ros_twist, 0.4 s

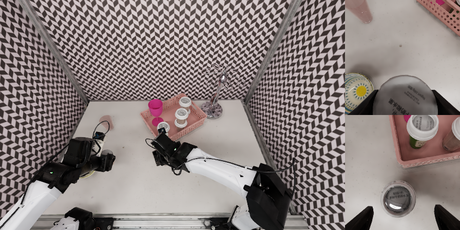R 282 -19 125, 52 22 -83, 40 -92 0, 84. L 245 248 155, 59 -10 -80, -17 -99 0, 67. Camera -44 -55 793, 64 1 -77, 0 -100 -1

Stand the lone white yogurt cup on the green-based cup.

right_twist: {linear: {x: -0.025, y: 0.011, z: -0.014}, angular: {x: 0.00, y: 0.01, z: 0.00}}
right_gripper: {position: 0.084}
left_twist: {linear: {x: 0.011, y: 0.112, z: -0.009}, angular: {x: 0.00, y: 0.00, z: 0.23}}
left_gripper: {position: 0.064}
